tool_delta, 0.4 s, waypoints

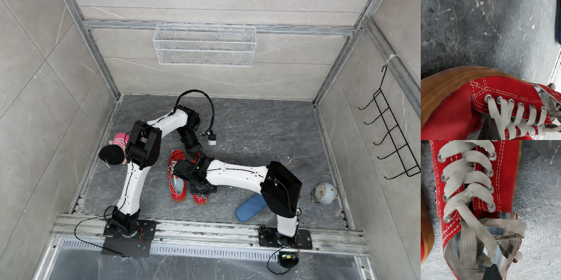R -29 862 336, 0 98 19, 100 -1 3, 0. L -52 878 475, 38 76 -53, 28 -64 -72, 0. Camera 938, 0 83 56, 100 0 0

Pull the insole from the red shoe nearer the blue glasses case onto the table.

R503499518499499500530 L498492509502499501501
